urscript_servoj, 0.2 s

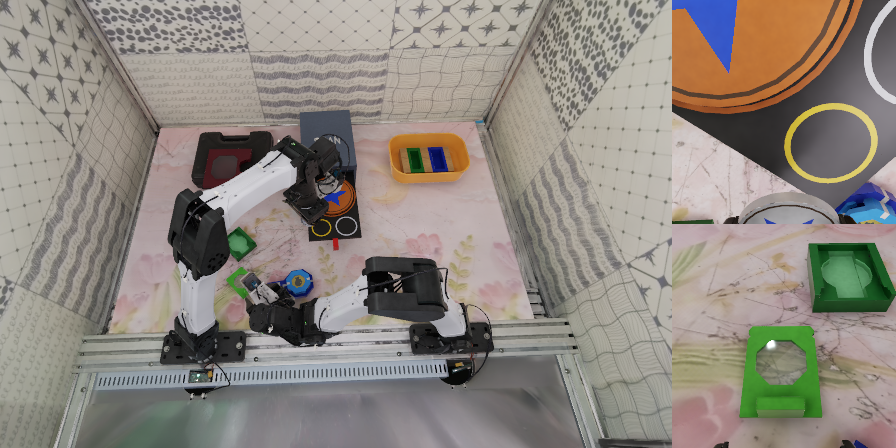R joints 89 118 60 19 38 25, 115 176 53, 62 60 -50, 69 -72 0, 46. L joints -43 115 104 -76 -1 8, 295 39 133, 4 -4 -100, -77 -64 0, 46. Camera -187 -10 941, 49 -2 -87, -4 -100 0
servoj([1.5554, 2.0581, 1.0500, 0.3354, 0.6631, 0.4389]) # right
rq_move(124) # right
servoj([-0.7426, 2.0109, 1.8174, -1.3187, -0.0158, 0.1404]) # left
rq_move(125) # left

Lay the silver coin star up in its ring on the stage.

servoj([-0.8242, 2.1551, 2.0383, -1.3989, -0.0212, 0.0470]) # left
rq_move(142) # left
